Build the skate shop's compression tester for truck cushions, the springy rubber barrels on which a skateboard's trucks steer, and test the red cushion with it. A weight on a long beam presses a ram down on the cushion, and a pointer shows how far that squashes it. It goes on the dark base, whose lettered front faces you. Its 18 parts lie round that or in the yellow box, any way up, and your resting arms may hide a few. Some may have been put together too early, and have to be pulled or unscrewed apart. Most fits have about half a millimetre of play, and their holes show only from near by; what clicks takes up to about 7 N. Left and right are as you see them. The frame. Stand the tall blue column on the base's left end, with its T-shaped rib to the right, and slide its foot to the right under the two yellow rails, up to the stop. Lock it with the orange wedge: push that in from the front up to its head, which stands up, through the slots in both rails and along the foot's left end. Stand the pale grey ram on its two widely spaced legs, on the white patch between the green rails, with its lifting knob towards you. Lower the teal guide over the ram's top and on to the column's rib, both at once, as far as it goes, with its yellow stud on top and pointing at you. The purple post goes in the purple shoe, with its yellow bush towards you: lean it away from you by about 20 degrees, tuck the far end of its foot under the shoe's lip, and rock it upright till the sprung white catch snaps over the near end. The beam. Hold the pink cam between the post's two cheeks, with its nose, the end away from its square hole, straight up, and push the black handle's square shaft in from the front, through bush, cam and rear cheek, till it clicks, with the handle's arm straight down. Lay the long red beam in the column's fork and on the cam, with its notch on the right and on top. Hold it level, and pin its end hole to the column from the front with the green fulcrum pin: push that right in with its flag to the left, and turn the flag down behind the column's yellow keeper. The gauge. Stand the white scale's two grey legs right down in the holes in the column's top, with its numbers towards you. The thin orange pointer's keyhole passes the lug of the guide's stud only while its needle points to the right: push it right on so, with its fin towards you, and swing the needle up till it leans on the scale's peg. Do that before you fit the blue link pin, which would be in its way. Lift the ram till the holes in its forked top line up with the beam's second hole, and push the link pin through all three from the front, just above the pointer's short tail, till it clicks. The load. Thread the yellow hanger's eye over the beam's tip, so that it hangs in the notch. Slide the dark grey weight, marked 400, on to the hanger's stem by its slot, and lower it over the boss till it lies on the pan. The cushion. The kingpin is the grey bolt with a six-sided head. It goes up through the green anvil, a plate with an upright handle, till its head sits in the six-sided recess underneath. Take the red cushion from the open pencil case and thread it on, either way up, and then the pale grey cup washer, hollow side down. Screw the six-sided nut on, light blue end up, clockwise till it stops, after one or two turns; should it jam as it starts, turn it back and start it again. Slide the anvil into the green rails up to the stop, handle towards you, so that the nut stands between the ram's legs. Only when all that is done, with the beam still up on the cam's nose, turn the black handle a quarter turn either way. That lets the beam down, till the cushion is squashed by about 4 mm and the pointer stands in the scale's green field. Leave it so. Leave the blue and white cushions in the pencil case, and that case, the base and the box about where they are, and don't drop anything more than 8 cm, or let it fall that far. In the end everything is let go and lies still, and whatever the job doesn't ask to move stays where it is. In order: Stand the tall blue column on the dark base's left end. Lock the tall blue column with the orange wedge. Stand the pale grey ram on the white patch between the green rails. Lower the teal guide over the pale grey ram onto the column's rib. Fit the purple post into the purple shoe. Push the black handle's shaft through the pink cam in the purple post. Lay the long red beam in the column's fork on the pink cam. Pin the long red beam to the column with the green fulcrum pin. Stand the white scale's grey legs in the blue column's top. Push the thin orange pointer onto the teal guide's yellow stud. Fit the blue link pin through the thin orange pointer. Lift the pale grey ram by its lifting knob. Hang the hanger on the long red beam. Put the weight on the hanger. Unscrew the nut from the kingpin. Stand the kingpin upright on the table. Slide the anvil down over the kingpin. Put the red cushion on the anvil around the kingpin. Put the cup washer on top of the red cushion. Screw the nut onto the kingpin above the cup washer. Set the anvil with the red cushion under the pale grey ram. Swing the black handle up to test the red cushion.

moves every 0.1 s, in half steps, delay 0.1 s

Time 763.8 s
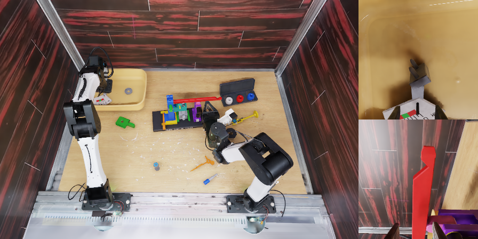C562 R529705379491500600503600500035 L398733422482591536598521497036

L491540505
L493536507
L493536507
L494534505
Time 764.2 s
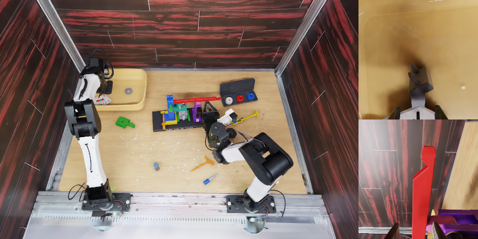C562 R529705379491500600503600500035 L397737423482592536598521497036

L496528504
L497520503
L497518503
L499518501
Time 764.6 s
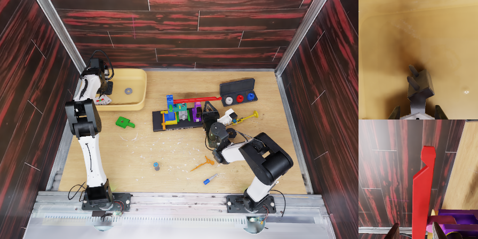C562 R529705379491500600503600500035 L397739424482592536598521497036

L497518500
L497516500
L499514499
L499508499
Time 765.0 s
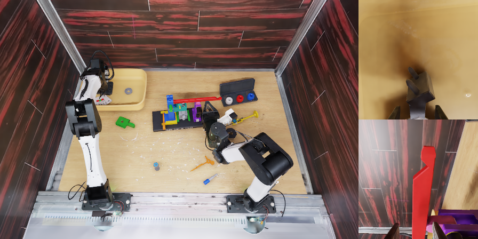C562 R529705379491500600503600500035 L397740424482592536598521497036

L500504497
L500502497
hold
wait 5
L500500500500500500464
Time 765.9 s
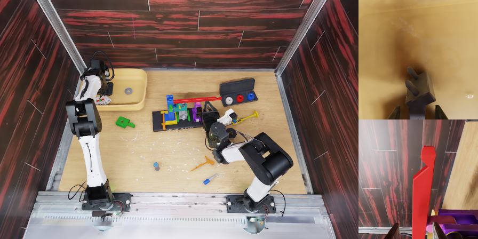C562 R529705379491500600503600500035 L397741424481592535598521497036

L500500500500500500464
L500500500500500500484
L500500500500500500485
L500500500500500500485
L500500500500500500485
L500474500
L500448500
L514422503506498500490
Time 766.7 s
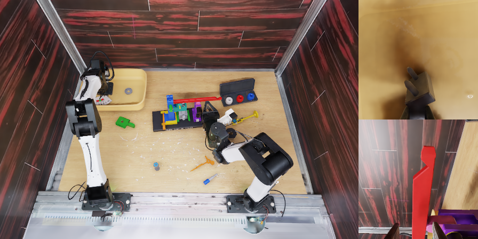C562 R529705379491500600503600500035 L397741423481592534598521497016

L529402514515496502490
L529418514515496502490
L547408516523492501490
L567388525531490501490
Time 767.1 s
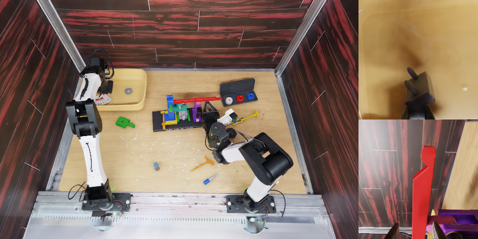C562 R529705379491500600503600500035 L398737423480592533598522498016

L578370532541486500490
L561382528538488500490
L558386525541486497490
L560390524543484496490
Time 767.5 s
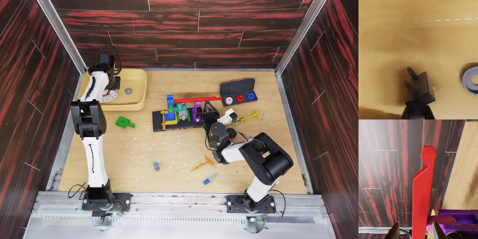C562 R529705379491500600503600500035 L409729425479589541597522502016

L564388522545482496490
L551394523541486497490
L563384524546486493490
L564380520547484492490
